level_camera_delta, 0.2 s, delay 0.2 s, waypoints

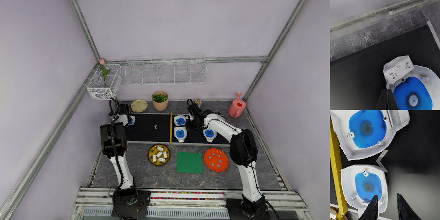R 141 815 517, -26 93 25, 96 28 -4, 26. L -343 840 584, -40 83 39, 46 -19 87, 2. Camera 894, -2 76 65, 100 3 0

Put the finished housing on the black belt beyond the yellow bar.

R501500501501499500499 L488478517512495504498
